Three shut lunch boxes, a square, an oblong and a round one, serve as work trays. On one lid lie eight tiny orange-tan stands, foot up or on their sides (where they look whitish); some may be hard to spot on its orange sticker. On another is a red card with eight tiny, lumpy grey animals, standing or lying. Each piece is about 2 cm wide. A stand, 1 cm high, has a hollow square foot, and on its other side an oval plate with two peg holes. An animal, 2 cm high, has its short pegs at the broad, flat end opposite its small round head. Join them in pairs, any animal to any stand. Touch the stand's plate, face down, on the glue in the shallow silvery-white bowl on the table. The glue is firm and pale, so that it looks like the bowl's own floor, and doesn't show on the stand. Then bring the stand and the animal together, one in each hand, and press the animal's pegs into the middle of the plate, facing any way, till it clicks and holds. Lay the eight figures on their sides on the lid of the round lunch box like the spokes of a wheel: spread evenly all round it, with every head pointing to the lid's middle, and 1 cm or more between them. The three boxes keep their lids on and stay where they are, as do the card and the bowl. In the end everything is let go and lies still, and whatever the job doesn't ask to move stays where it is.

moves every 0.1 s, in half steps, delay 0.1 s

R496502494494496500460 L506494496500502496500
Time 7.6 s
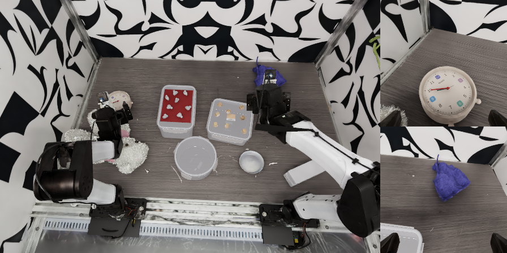C562 R571662372525552582596479484092 L420685377475536590596497528091

R491504489486490499460 L511488491497502492500
R480504477468478500460 L533470486495508482460
R470498472454468501479 L555454480492512474460
R462514469432462503489 L581460481480518465468
R455548459412458502500 L593476482465520462488
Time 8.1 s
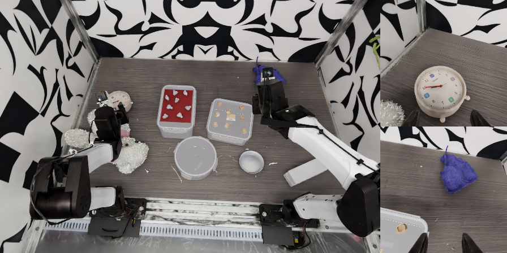C562 R568661370517563576598479496032 L424679374481538591596490525050

R453584451394458503500 L597502475447518461494
R456600439384460506500 L596522465433516462500
R462586448396470509500 L593524458423512465500
R467568460411478512500 L591522452420508467500
R478542465437486510500 L591522448412504472500
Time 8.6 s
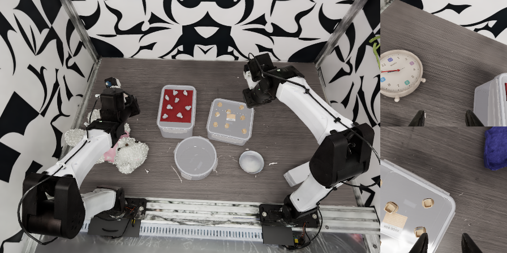C562 R558672371502594534596489526032 L443672374502561579595474518042

R488524471458490507500 L588524440406502476500
R498510466474494504500 L586518434403498483500
R500502472484496503500 L581512430403494489500
R503500480488498501500 L579506428401490495500
R503500486490498501500 L577502427402486501500
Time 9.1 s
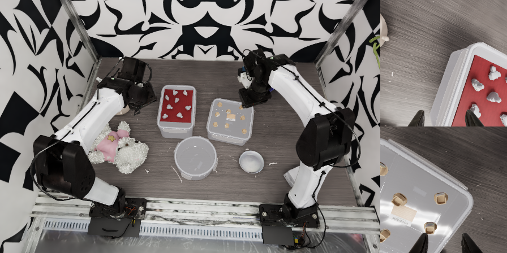C562 R556677369497599515595498531032 L463669373515590542592472528042

R503500488492498501500 L570500439416488506500
R503502488492498501500 L563500450430488507500
R501504490494498500500 L539502455448492507500
R501502492 L520502463464494506500
R500502496 L501504460474496506500
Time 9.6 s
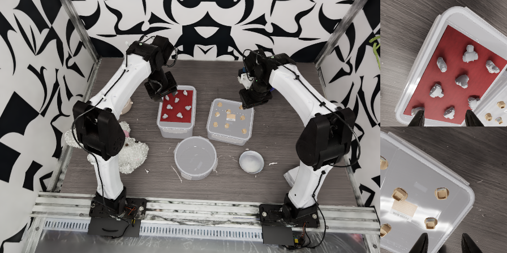C562 R556677368497599512595499532032 L479668373515598509590483540042

L496502466480496505500
L496502474486498505500
L499504478488500505500
L499504480488500505500
L499504480488500505500
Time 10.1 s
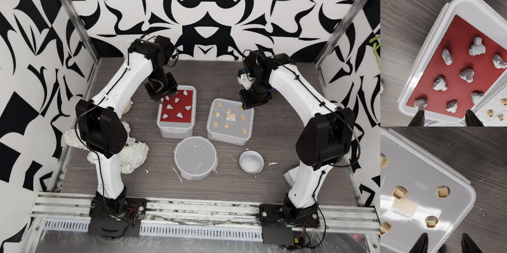C562 R556677367496599512595500532032 L478668371514599504589486542042

L499504484490500503500
L499504488494500502500
L500502494
hold
hold
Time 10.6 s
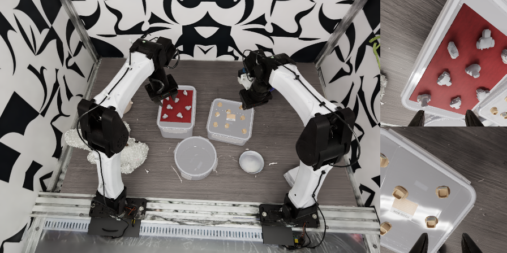C562 R556677367496599512595500532032 L478668368512599500590489543042

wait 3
R498504496498502498500 L498504498
R495508492 L496508494
R487522481492502499500 L488520473494500502500
R478534471488502497500 L481528455490500503500
R478532471488502497500 L481516455494500502500
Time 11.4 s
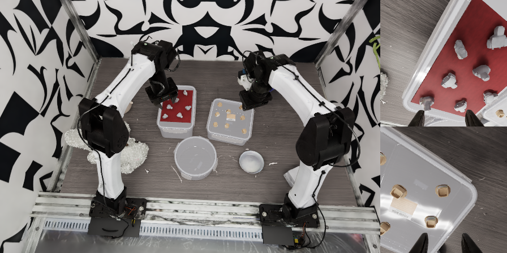C562 R556678366497599510595500532032 L477672366510599495590493543042

R476526478490500497500 L486498467500500500500
R485518487494502498500 L493484486506500498500
R491512493 L498482494508500497500
R493508492 L498486496506500498500
R494506494 L498486496506500498500
